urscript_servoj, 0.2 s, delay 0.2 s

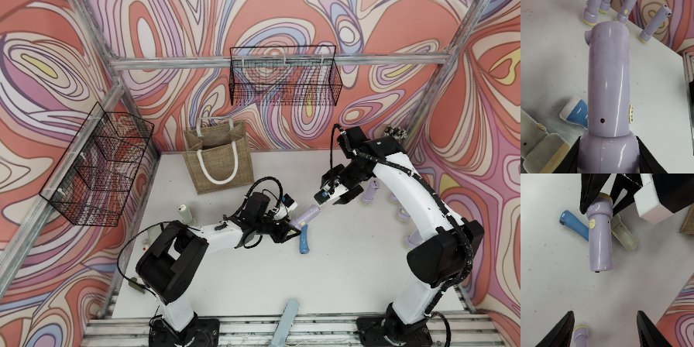R joints 19 104 108 -81 -15 -106, 341 -141 230, 11 32 -94, 79 55 28, 59. L joints -36 101 50 12 36 0, 293 -35 101, 16 -85 -51, -85 -38 37, 45. Camera -94 65 882, 63 1 -78, -1 -100 -2
servoj([0.3329, 1.8115, 1.8819, -1.4192, -0.2674, -1.8444]) # right
rq_move(99) # right
servoj([-0.6357, 1.7676, 0.8802, 0.2135, 0.6263, 0.0033]) # left
rq_move(136) # left

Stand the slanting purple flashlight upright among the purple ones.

servoj([0.3542, 1.7866, 1.7960, -1.3461, -0.2982, -1.8387]) # right
rq_move(96) # right
servoj([-0.6221, 1.7917, 0.9517, 0.2768, 0.7156, 0.0627]) # left
rq_move(255) # left
